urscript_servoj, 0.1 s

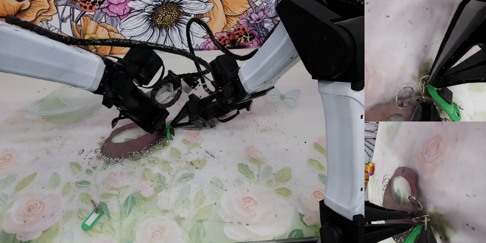R joints 19 120 59 3 -52 16, 351 -41 19, 5 85 -52, 38 -50 -78, 2. L joints -41 113 71 -21 5 7, 336 0 30, 30 -35 -89, -75 -66 1, 10. Camera -137 -39 512, 71 -3 -71, -6 -100 -2
servoj([0.3303, 2.0869, 1.0305, 0.0481, -0.9099, 0.2744]) # right
rq_move(251) # right
servoj([-0.7104, 1.9640, 1.2335, -0.3652, 0.0829, 0.1174]) # left
rq_move(226) # left

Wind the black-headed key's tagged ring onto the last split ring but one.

servoj([0.3300, 2.0788, 1.0305, 0.0731, -0.9049, 0.2824]) # right
rq_move(255) # right
servoj([-0.6991, 1.9719, 1.2586, -0.3477, 0.0650, 0.1021]) # left
rq_move(225) # left
